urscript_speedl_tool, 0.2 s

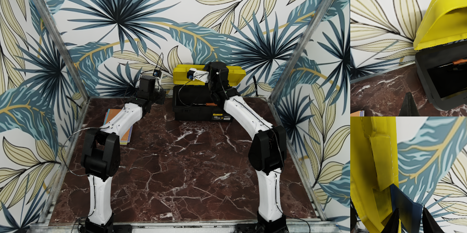R 175 573 752, 2 16 99, 0 -99 16, 33. L -66 678 696, 28 49 82, 95 0 -32, 0. Camera 897, 1 78 62, 100 -1 0

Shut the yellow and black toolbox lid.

speedl(in_tool([-0.004, -0.046, -0.026, 0.01, -0.02, 0.00]), a=5) # right
rq_move(168) # right
speedl(in_tool([0.000, 0.000, 0.000, 0.00, 0.00, 0.00]), a=5) # left
rq_move(255) # left
